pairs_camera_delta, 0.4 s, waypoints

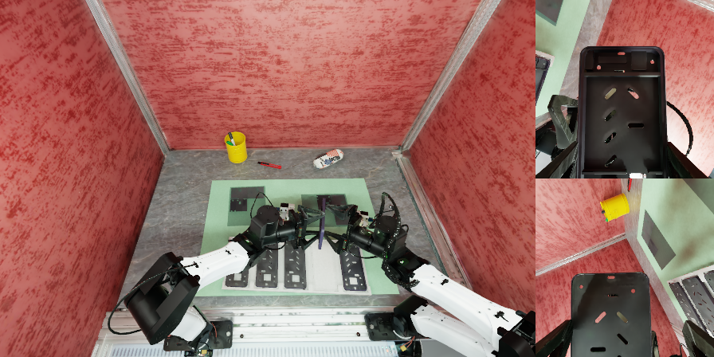R 188 133 770, -74 -33 58, -2 88 47, 94. L 152 136 733, 95 -13 27, 2 -87 -49, 74. Camera 883, -2 -61 -79

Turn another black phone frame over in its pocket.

R: position x=-3 y=-12 z=-7 rotation rx=+1.8 ry=-0.8 rz=+0.9 grip=-1 | L: position x=+1 y=+1 z=-1 rotation rx=-0.1 ry=+0.7 rz=+0.7 grip=-6
